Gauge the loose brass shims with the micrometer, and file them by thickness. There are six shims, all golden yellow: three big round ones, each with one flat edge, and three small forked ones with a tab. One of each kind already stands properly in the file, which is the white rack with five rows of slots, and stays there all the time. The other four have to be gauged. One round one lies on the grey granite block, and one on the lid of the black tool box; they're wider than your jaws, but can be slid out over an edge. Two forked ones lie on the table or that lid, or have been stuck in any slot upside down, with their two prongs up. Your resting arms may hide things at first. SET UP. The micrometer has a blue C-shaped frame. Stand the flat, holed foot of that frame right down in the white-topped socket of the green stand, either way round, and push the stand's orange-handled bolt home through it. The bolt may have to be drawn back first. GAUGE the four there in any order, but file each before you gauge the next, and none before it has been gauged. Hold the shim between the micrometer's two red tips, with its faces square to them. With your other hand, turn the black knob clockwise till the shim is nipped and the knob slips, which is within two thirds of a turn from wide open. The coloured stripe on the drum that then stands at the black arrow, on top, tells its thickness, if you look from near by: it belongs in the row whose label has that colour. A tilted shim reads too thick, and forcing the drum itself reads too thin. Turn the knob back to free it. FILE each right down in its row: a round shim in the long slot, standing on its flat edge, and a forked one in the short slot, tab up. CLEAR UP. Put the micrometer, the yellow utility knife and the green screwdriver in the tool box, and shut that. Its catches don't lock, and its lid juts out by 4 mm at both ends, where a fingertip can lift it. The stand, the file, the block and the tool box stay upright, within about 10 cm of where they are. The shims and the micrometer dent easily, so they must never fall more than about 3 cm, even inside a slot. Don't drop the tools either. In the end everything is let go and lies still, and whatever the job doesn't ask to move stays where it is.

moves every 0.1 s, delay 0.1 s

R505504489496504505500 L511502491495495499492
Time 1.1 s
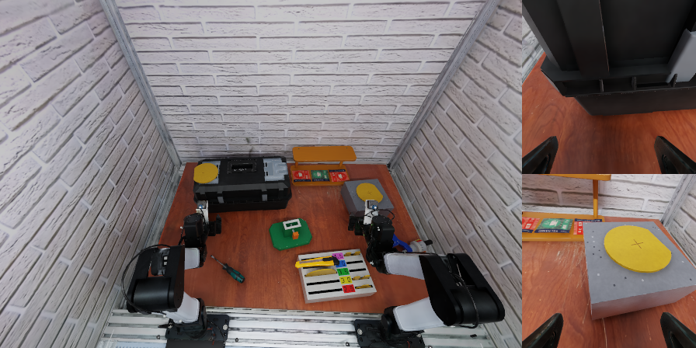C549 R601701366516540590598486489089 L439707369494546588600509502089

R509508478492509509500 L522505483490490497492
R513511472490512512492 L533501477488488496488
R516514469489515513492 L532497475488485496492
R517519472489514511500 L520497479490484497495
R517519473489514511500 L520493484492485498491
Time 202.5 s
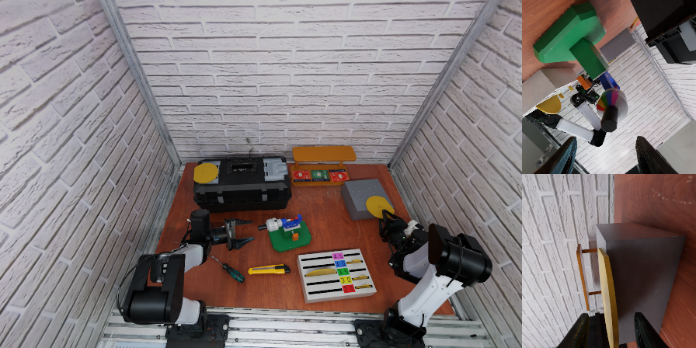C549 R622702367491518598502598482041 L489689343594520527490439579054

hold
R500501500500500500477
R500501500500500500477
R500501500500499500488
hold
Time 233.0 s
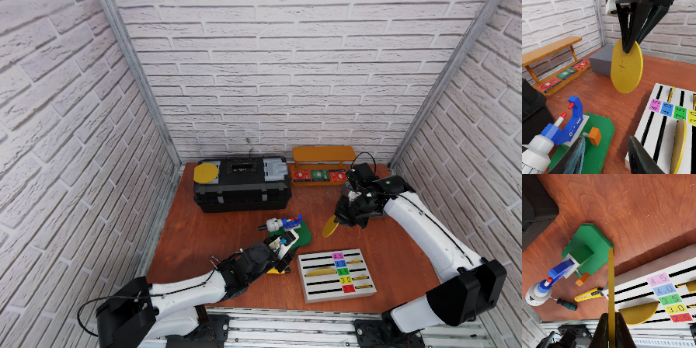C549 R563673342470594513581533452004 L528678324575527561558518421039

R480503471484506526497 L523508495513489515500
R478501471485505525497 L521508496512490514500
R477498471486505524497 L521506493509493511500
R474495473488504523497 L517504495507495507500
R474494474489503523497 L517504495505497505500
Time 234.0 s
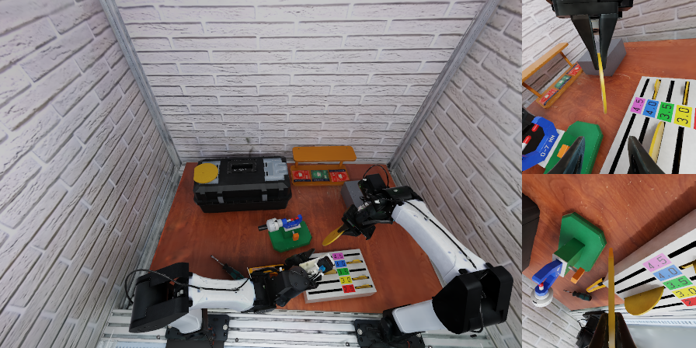C549 R566679337457590506566536434004 L543681315569530566554540426039

R477493475491500518497 L502504503501497501500
R478494474490500519497 L502503503501497501500
R479495473489501519497 L502503503
R478495474489501519497 L502503503
R476493475491500518497 L502503502
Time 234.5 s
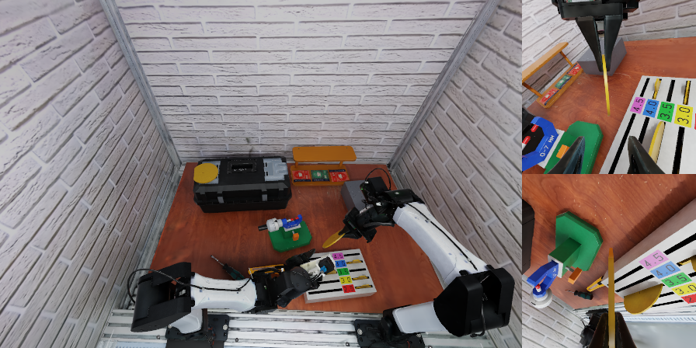C549 R567680335455589504563535430004 L543682315568531567554541426039

R475490477492499518497
R475488479493498518497
R475488480493498517497 L501497501
R475489480493498517497 L501497500
R475489480493498517497
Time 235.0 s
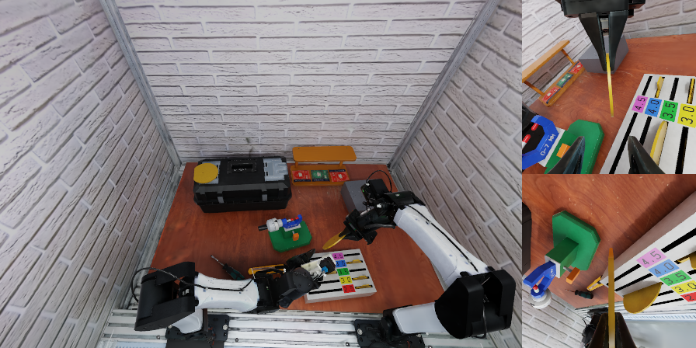C549 R567681334453588504561535429004 L544682316566531568555542428039

R477489482493498516497
R479489486494498515497
R481490489495498513497
R484491491496498511497
R486492493497498509497
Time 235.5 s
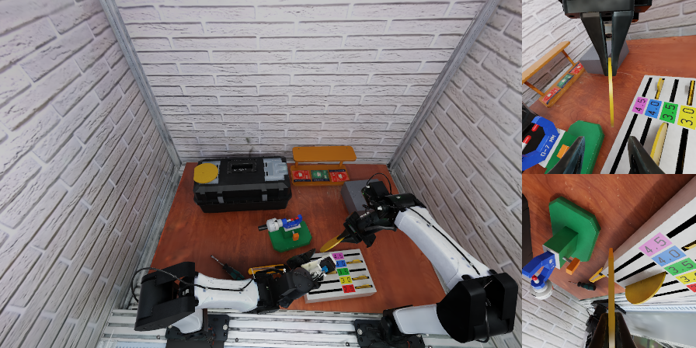C549 R564680330447585500558537427004 L544682316566530568555542428039

R490493496498498507497
R493495498499499505497
R496497499500499504497
R498498501
hold
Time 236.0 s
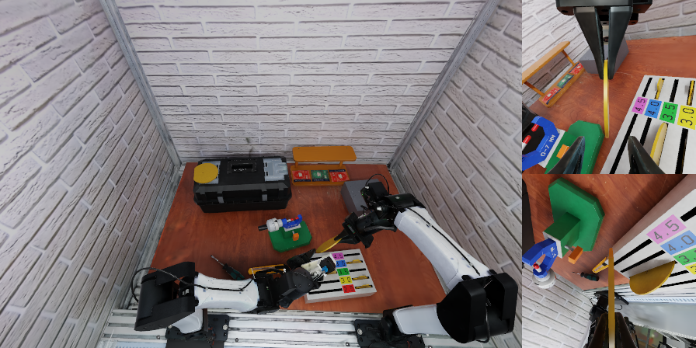C549 R561678329442581498556539427004 L544682316567530568555542428039

hold
hold
hold
L504502504
L508504509
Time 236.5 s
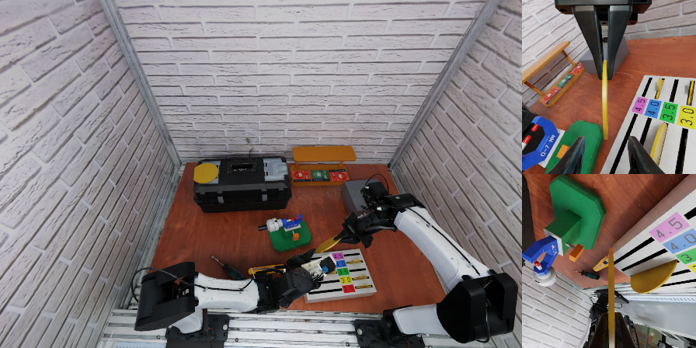C549 R561678329441581498557540428004 L544682316567530568555542428039

L512505512
L512505512
L509503513
L506501510
L506501509
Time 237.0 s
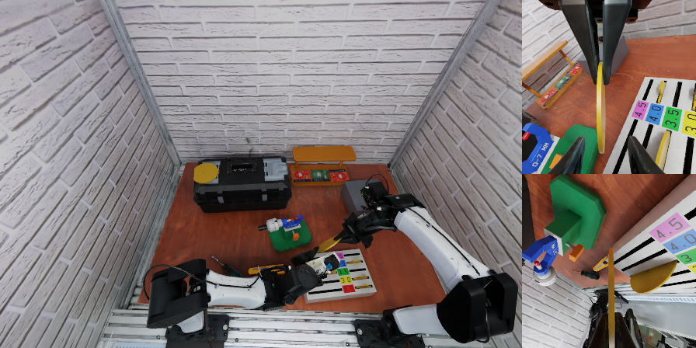C549 R561678329441581498557540428004 L548684318566531568555542428039

L506501509499500500500
L506502510
L506503510
L504505508
L502505506
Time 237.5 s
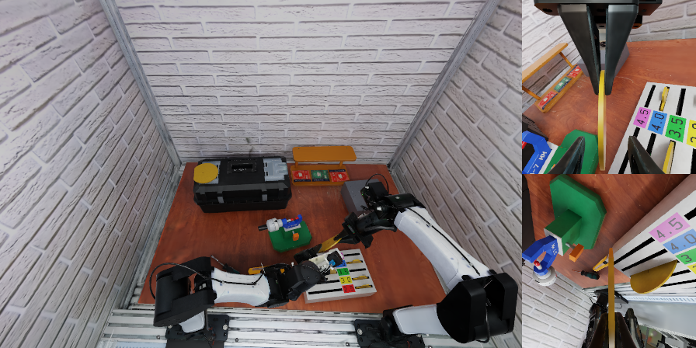C549 R561678329441581498557540428004 L550684321566530568555541428039

L501504505
L500502505
L500502505
L500503505
L500502504
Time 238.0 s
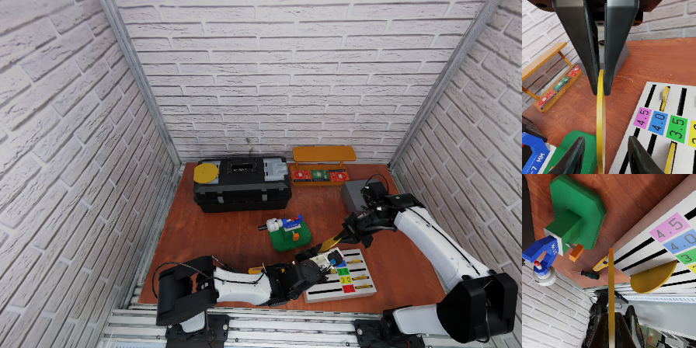C549 R561678329441581498557540428004 L551684322566531568555541428039

L500502502
hold
hold
hold
L500501500500500500461
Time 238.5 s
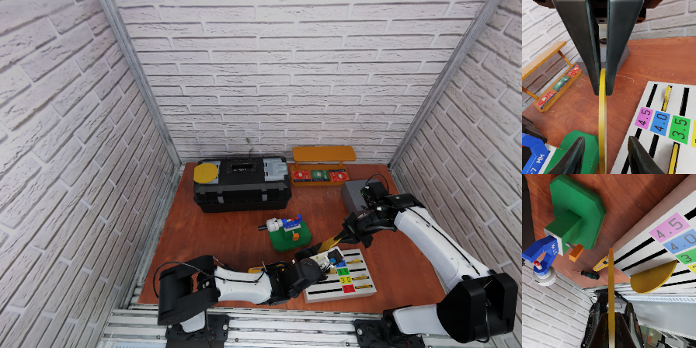C549 R561678329441581498557540428004 L551685322566531568555541427039

L499501500500500500461
L499501500500500500483
L500501498
L500501498
L500501498
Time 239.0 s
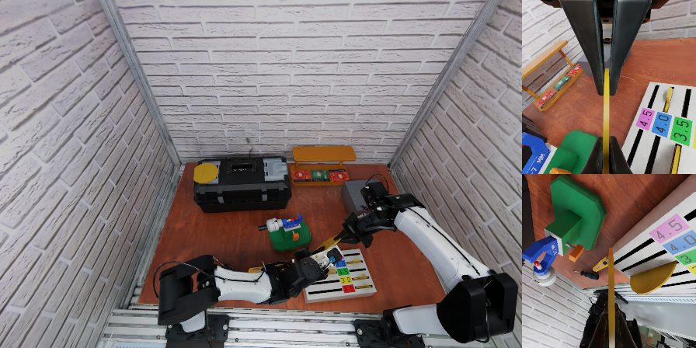C549 R561678329441581498557540428004 L550684323566531568556540428004

L500501498
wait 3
R500500500500501499532
R500500500500501499532
R500501500500500499522
L501491502500498495497
L503484503500497492497
L503484503501497492497
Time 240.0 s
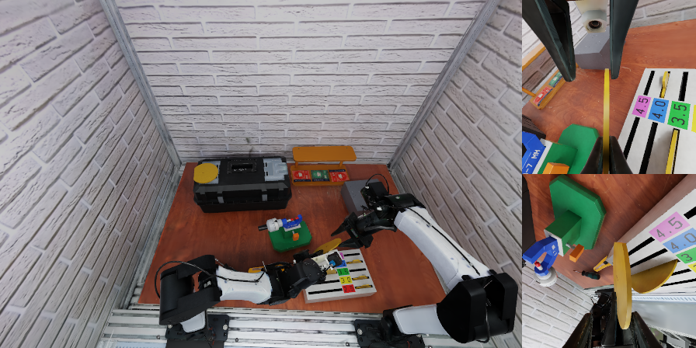C549 R561678329441580498556540427034 L550689321565537566550544426004

L503484504501497492497
L502485504501497492497
L501488503500498494497
L501491502500498496497
L500494501
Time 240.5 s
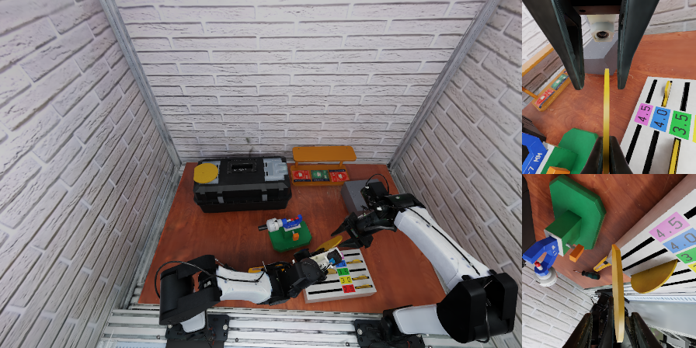C549 R561678329441581498556540427034 L550686322566533568554541427004

L500495501
L501496500
L501496500
L501496500
L501496500
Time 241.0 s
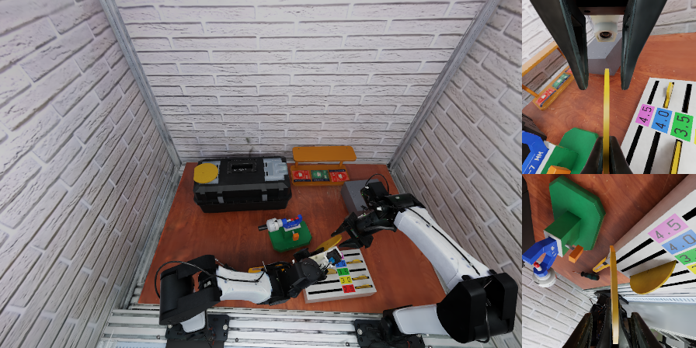C549 R561678329442581498557539428034 L550686322566532568555541427004

L501496500
L501496500
L501496500
L501496500
L500498500
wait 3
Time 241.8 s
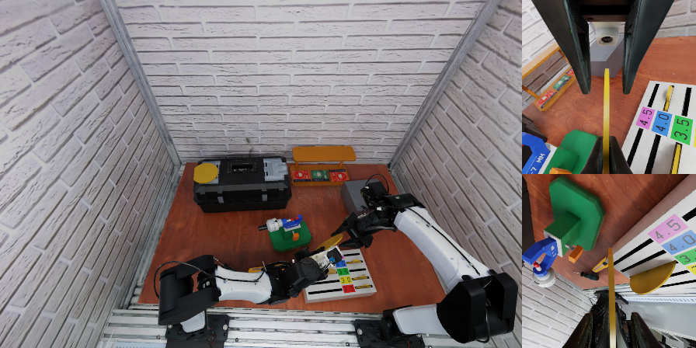C549 R561678329442581498557539428034 L550685323566531568556541428004

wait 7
R507490500 L499503498494503506497
R515479501 L498504496489506512497
R523476504 L498504494484509516497
R529480505497500499500 L497505494481509517497
R522491514497501499500 L494514491480509519497
R514496521498501500500 L492523488480509520497
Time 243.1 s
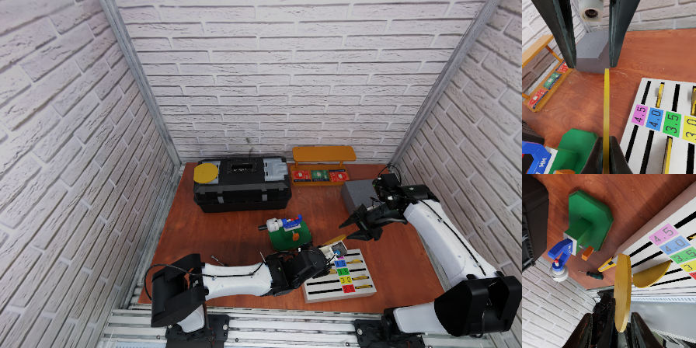C549 R567670334442581503556542429034 L552681322567545559546538420004

R508500524499502501500 L490526488482508519497
R506500519 L490525489485506515497
R501504514 L492523491486505514497
R495507510498500502500 L493522492487504514497
R492509509497500502500 L495520494487504513497
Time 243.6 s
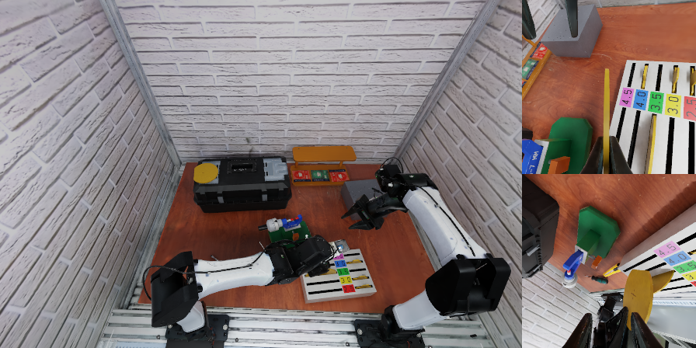C549 R570670341442582503555542428034 L550682320563563546534531411004

R492509509497500502500 L496521495488504513497
R491507509 L494525495489503513497
R493504507 L494526494491503512497
R495501505 L493526493487505515497
R497500503 L493524492483507519497
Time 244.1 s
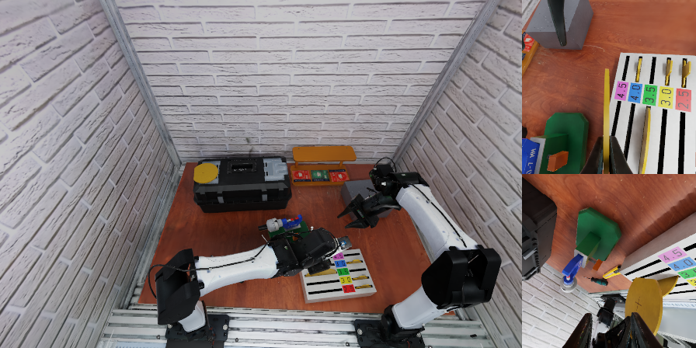C549 R568673344442582501556541428034 L549682319559572538529525408004

R497500503 L493522492480509522497
R497501502 L490524489478510524497
R497501502 L484529484476512526497
R498501501 L480534480474512529497
L478534479478510524497
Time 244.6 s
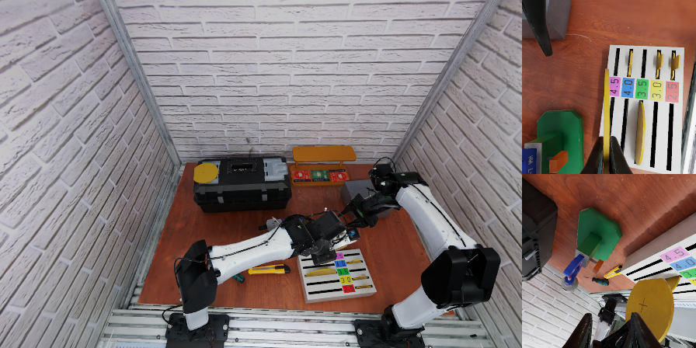C549 R567673344441581501555541427034 L552680321548585520517513402004

L478532479483507519497
L478528480487505515497
L482524484489503512497
L486522487491503510497
L489521489491502509497
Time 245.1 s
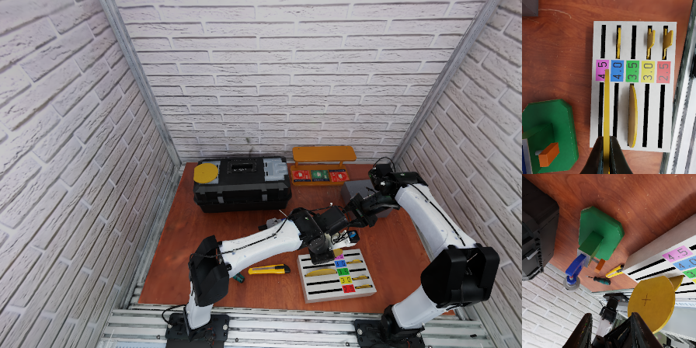C549 R567673345441580501555541427034 L549683319540591511512506401004

L490519490492502508497
L491514493494501507497
L493507495497500504497
L496501498
L499498499
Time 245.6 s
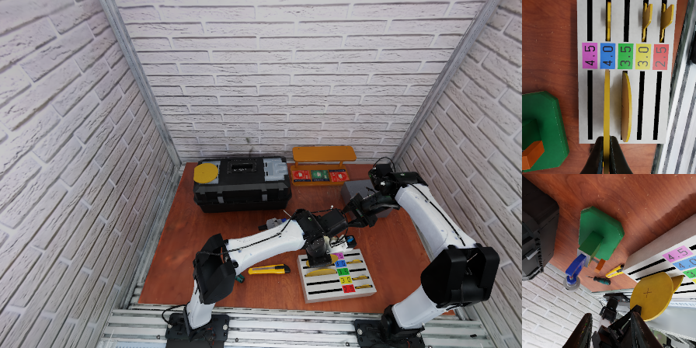C549 R567673345441580501555541427034 L547688316533594504510500401004

L500498500
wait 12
L498498501500501500497
L497498502
L497500502
L498501501
L498502501499501501497
L499504501
L499507501499502502497
L500510501499502503497
L500510501499502502497
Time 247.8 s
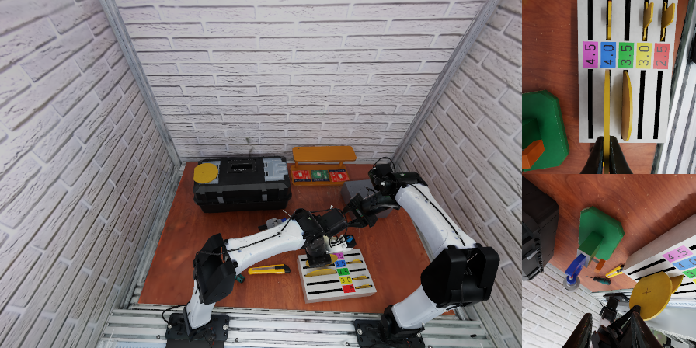C549 R567673344441580501555541427034 L546688316533594504510500401004

L500513501498501503497
L500516502498501504497
L501518502497501504497
L501520502498501504497
L501521502498501503497
L501518501498501503497
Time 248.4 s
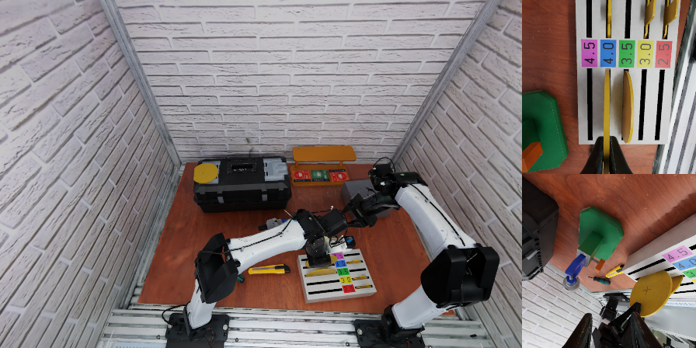C549 R567673344441580501555541427034 L546690317532595503510500401004

L500520501498501503497
L499524501498501503497
L499525501498501503497
L499527501498501503497
L499526501498501503497
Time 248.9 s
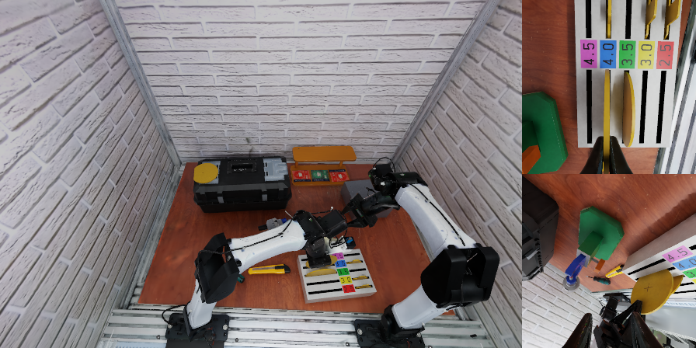C549 R567673344441580501555541427034 L547692317532595503510500401004

L499525501498501503497
L498526501498501503497
L498527501498501504497
L498526501498501504497
L498526501498501504497
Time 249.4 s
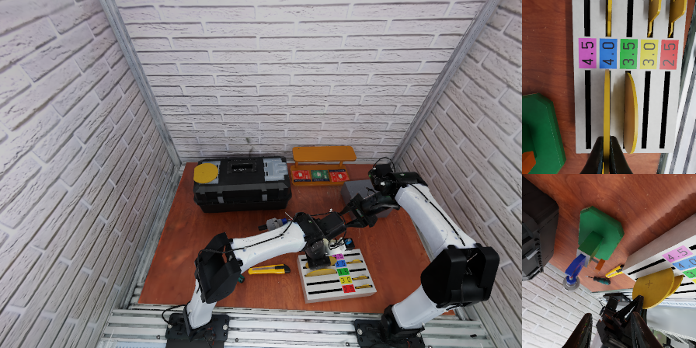C549 R567673344441580501555541427034 L547694317533594503510500401004

L497527501498501504497
L497527501498501504497
L497528500498501504497
L497528500498501504497
L497527501499501504497
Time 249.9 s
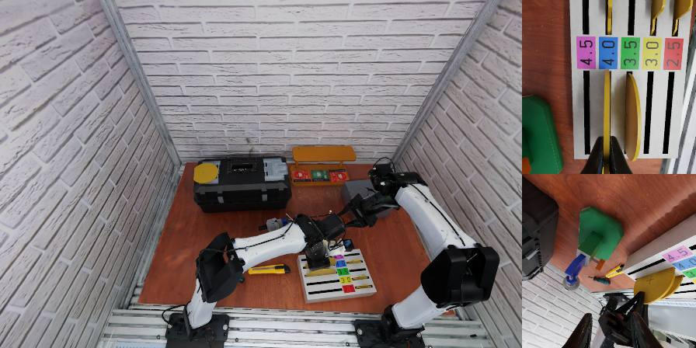C549 R567673344441580501555541427034 L547697317533594503510500400004

L497524501499501504497
L497522501499501504497
L497521501499501504497
L497521501499501504497
L498519501499501503497
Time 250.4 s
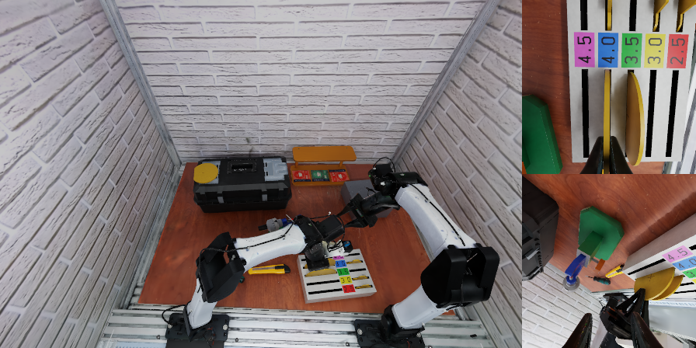C549 R567673344441580501555541427034 L547699317532595502510499400004

L498512501
L500500500
L500500500500500500497
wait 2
L500500500500500500517
L500500500500500500517
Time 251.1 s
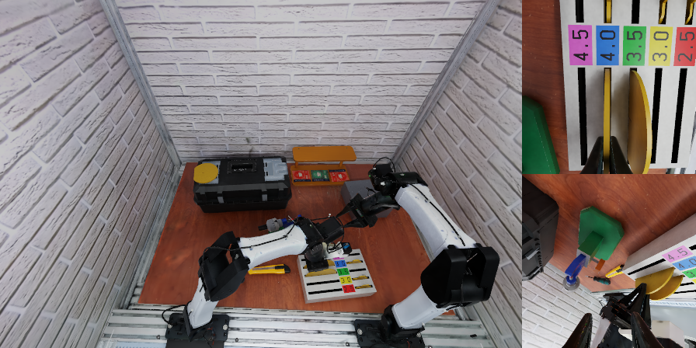C549 R567673344441580501555541427034 L547702317531595502509499400006

L499500500500500500513
L495502498
L494503497498500503500
L494502497498500503500
L494502497498500503500
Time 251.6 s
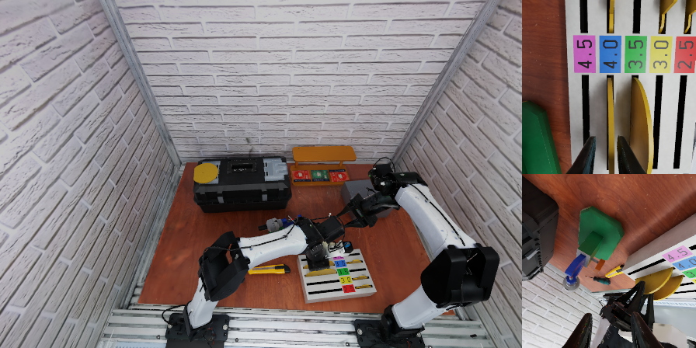C549 R567673344441580501555541427034 L548701317533594503509500400019

L495502497
L497501498
hold
hold
hold
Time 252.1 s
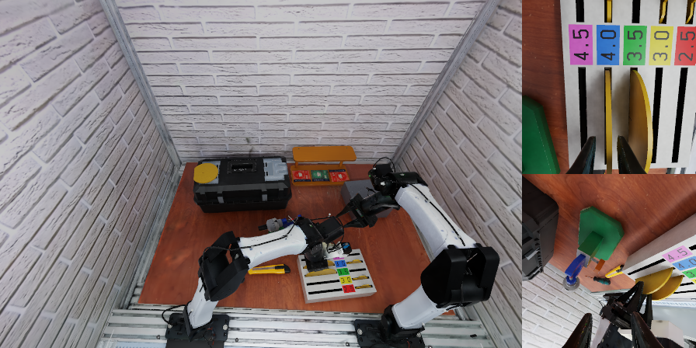C549 R567673344441580501555541427034 L547702317531595501509499400019

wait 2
L499486500
L497472500
L490464507501497499500
L482461514502494499500
L471465520502490499506
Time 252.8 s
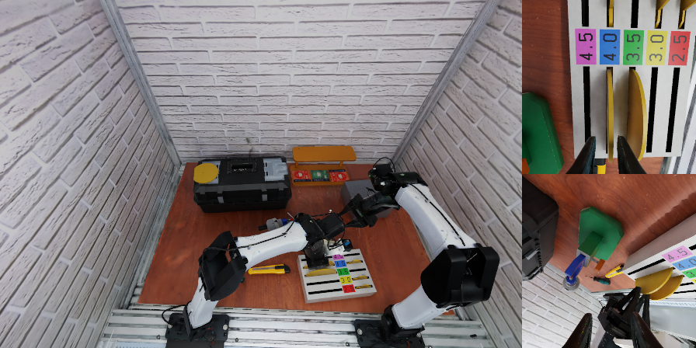C549 R567673344441580501555541427034 L546697318530595501510498401019

L467464524504487499506
L471466523505488498500
L472469524505487498500
L471472526505487498500
L468472529505485498500
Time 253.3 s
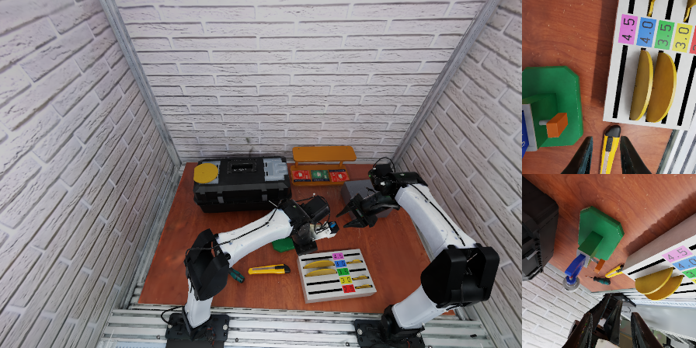C549 R567673344441580501555541427034 L534688328530595507525499403025

L476476522505489498500
R490500507504500496500 L476475522506489498507
R479501515508499492500 L475475523506488498507
R473500520512499490500 L473474526506487497500
R471498526515500489493 L469473532507485496500
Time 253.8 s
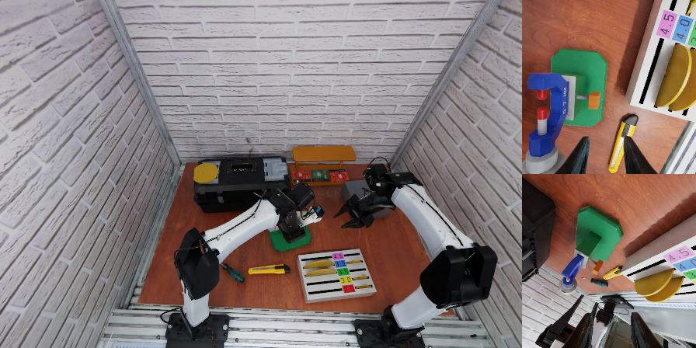C549 R562674344446584500560539430034 L524684338529595513538501408031

R473495531517503488493 L469472533507485496500
R474493533518503489500 L471473531507485496500
R471491532519502490500 L470475531507485496507
R469490531519501490500 L469476531507485497507
R465489529520500491500 L468476532508485497500
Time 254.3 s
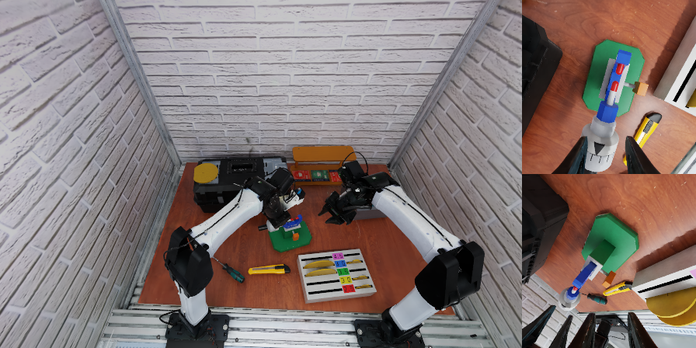C549 R550675350458590512569539439028 L512680351528594521555503416037

R474489525516501494500 L477477524507489497500
R474489525516501494492 L477478523507488497500
R472488526517501494492 L475478526508487497500
R464487527519499493500 L469478531508485496500
R469488522516499496500 L475479527508488497500
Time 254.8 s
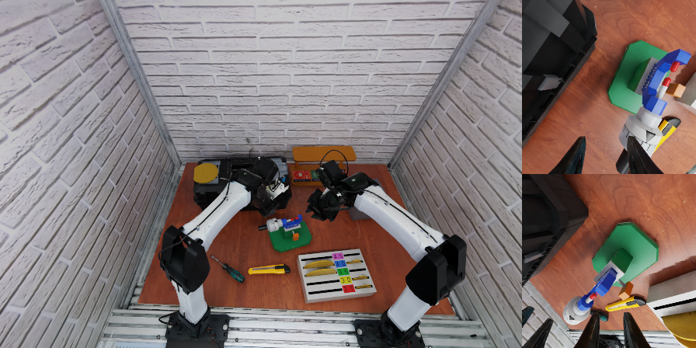C549 R540676353467592521576539448020 L503678359525593527565504424038

R470487523517500496500 L476479528508488497507
R471487524518501495500 L476479529508487497507
R464486527520500495500 L472481534508485497500
R468487522517500497500 L476485529507487497500
R469487522517500497493 L476489530506487498500
